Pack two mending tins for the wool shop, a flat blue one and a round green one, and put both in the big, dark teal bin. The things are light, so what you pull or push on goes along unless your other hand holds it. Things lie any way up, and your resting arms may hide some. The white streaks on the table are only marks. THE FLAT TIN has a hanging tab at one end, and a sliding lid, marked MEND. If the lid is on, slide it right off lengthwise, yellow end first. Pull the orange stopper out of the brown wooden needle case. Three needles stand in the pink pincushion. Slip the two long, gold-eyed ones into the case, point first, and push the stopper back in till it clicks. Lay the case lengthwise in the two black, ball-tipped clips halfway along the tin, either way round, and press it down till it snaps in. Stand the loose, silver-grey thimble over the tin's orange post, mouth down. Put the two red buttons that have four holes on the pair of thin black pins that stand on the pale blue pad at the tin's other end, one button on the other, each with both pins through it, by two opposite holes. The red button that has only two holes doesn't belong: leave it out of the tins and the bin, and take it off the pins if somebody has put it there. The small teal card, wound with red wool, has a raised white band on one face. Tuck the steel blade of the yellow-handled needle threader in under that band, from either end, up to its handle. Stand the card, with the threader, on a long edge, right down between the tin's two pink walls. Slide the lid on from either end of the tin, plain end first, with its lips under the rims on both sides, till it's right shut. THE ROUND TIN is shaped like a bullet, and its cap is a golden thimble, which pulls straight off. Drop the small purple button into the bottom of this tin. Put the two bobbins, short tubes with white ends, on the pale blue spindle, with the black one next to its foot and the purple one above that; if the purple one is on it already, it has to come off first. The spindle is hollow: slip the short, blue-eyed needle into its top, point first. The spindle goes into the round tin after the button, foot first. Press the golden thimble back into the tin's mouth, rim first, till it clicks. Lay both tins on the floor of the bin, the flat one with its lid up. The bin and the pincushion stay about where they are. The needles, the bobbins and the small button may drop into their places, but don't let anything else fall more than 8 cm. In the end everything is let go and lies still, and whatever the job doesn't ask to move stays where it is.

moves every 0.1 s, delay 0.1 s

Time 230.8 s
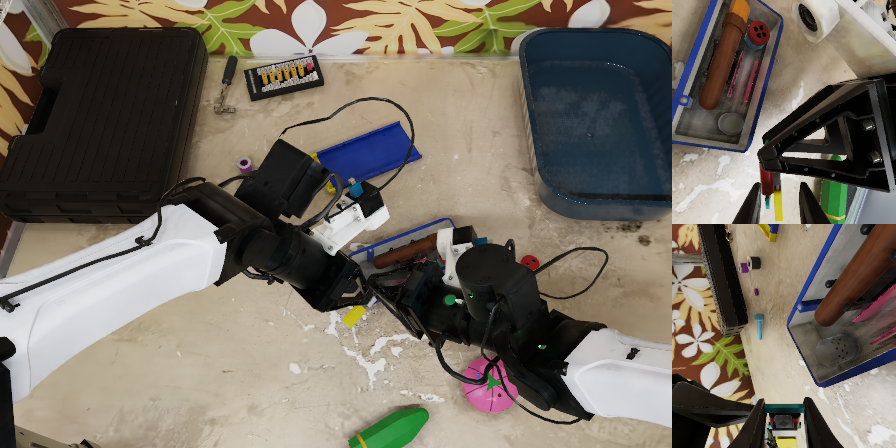C561 R506658314426550545542587473027 L504654309562579494555452432027

L498514499498496503500
L496511499499497503500
R499497501 L496510499499497503500
R499497501 L495510499499497503500
R498497501 L495510499499497503500
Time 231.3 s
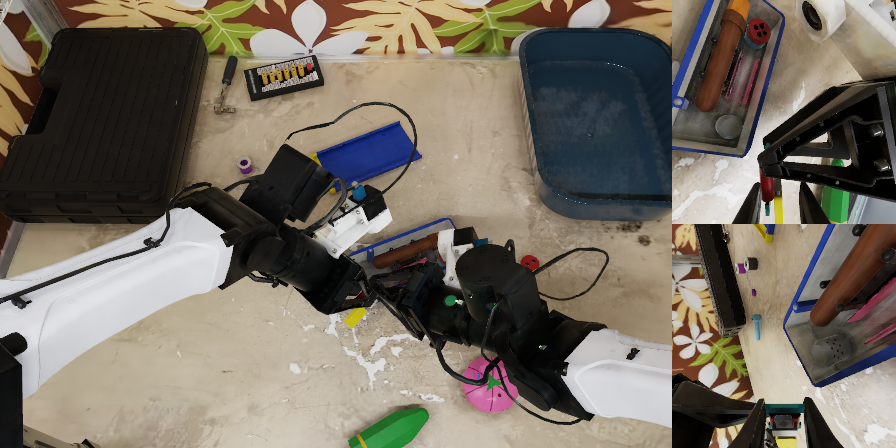C561 R507658314426551545543586473027 L504655309562579494555452432027

R498497500 L495510498498497503500
R498497501 L495508498498498503482
R498497501 L497505499499498502482
R498497501 L498501499499499501491
R498497501 L499500498499500500495
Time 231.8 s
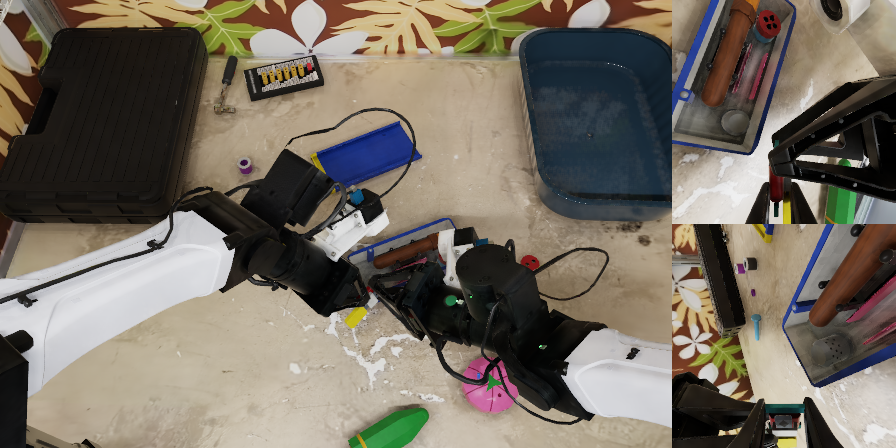C561 R507658314426551545543586472027 L503657309560580495558453433015

R498496501 L499500498499500500495
R499497501 L499500498499500500495
R499497502
R499497502
R499497501
R499497501
R499497501
R499497501
R499497501
R499497501
R499497501
R499497501
R499497501
R499497501
R499497501
R499497501501500501514
R499497501501500501509
R499498501
L501498501
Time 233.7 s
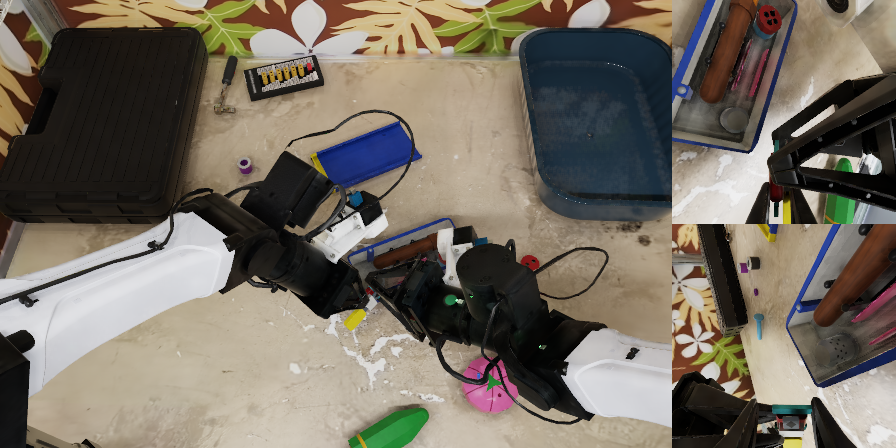C561 R506658314426550545542587473036 L503657309559580494558452434015

L501498501
L501498501
L501498501
L501498501
L501498502
R507495497 L501498502
R513491493 L501498501
R520482488 L498491506502500501490
R526475486 L494485511503500503490
R530473486 L502487517507504508504
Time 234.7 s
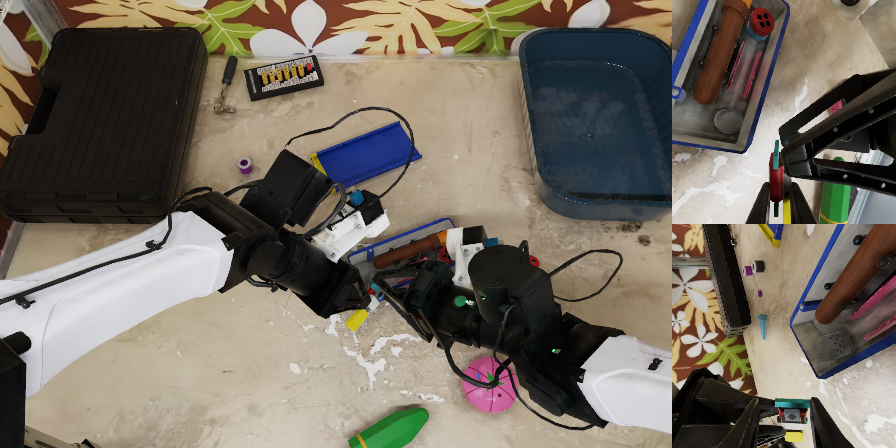C561 R511645315424541551535591479036 L502655308559581491558451435015

R536489480494498494500 L514488523512508510500
R534510478489497490500 L518494524513509510500
R538523476488496488500 L519504520512511512490
R542530475487495489500 L516507520512511514490
R543531475488495490500 L516505522513510513504
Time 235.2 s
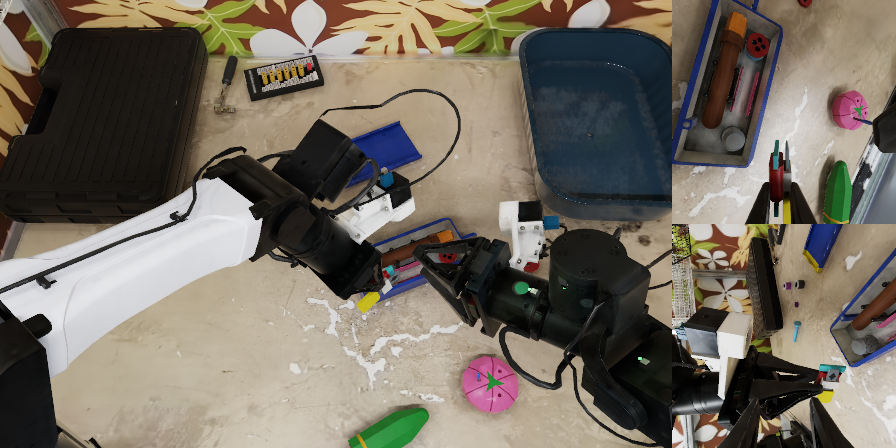C561 R525635314426539555534592481036 L510652314549587494554464424015

R543535471488494491500 L517503524514510513500
R541538468488493491500 L517503524514511514500
R538539469487493492500 L517504524514510514490
R530543469487492494500 L519507525515511515490
R522545470487491495500 L518509524515512516504
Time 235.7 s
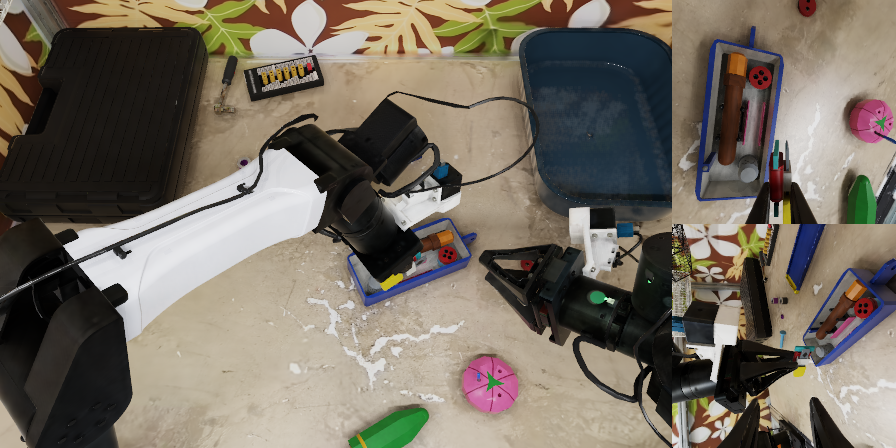C561 R540637311429542556538591481036 L517651320537593500548480415015

R513543471487491496500 L514508522513510514500
R504533474489492498500 L508513518511508512500
R499525477490493499500 L502517514510507511490
R498522480490494499500 L501515513508505508504
R498520481490495499500 L502515512507504506500
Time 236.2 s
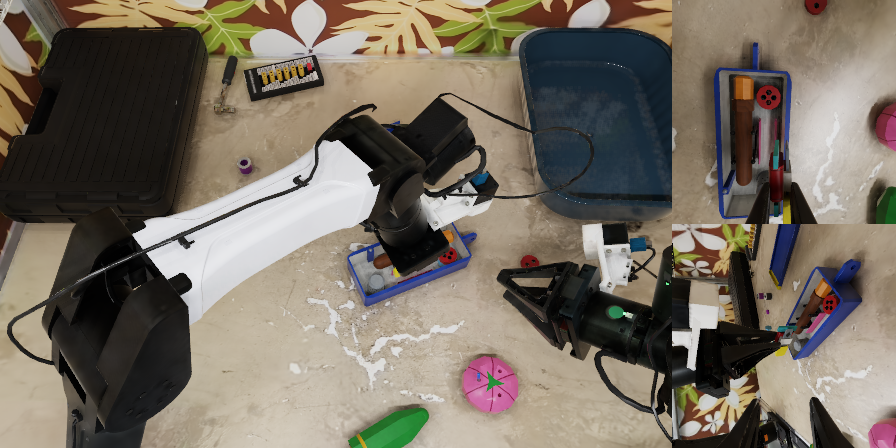C561 R543642308427545552540589480036 L521655323525597505541494409015

R499521482490496499500 L504513511506503503500
R500521483490497499500 L505513511506502502490
R500519484490498499500 L505512510506502501490
R500514488492498499500 L505515510505502501504
R500508492495499499500 L504518509505502501500
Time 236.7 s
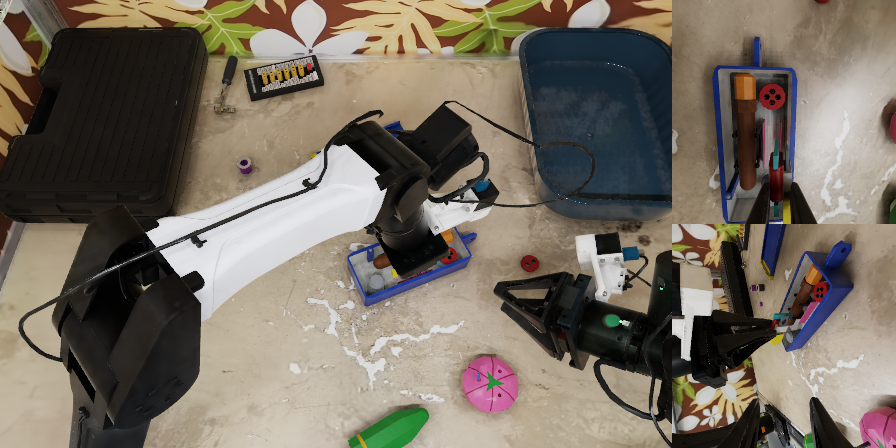C561 R543646305426548547541588476036 L521657324524597506540496408015

R500505496497499499500 L504518509505502501500
R501503498 L504519509504501501490
L505515509504501501504
L505512510505501501500
L504511509504501501500
